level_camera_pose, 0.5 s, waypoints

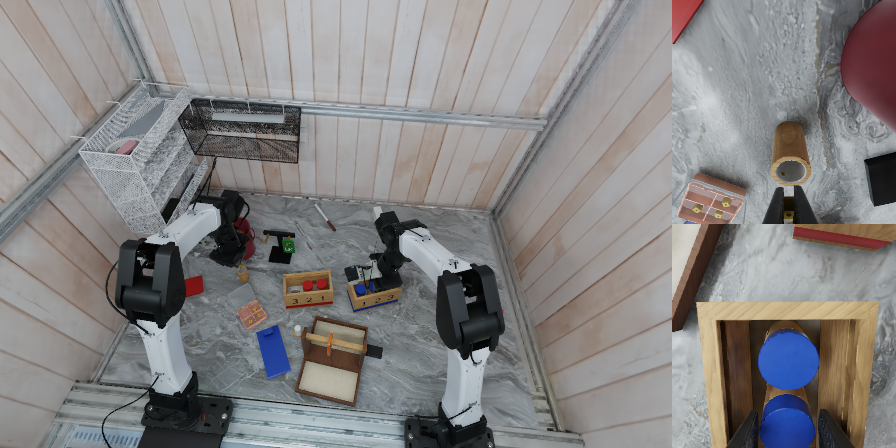R 123 805 446, -25 97 -3, -24 -3 97, 36. L -279 793 507, 0 100 1, 41 -1 91, 7. Camera 880, 1 77 64, 100 -2 0
R531701362475597497476497597036 L430698377500600501541499591007

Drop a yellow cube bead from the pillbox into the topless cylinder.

R532692361477597495475499597035 L430700378501600501538499593000
